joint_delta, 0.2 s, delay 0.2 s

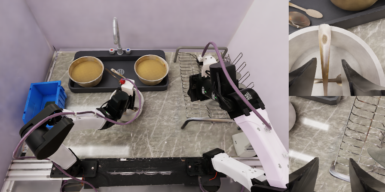R joints 20 59 70 -53 3 4, 257 -218 278, 73 21 -65, 27 -96 -1, 50. L joints -44 93 37 29 -24 -11, 339 61 94, 88 -28 -39, -30 -95 0, 39. Camera -121 9 860, 51 -3 -86, -2 -100 2

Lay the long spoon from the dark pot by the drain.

R500500500500500500501 L507547500546499504501
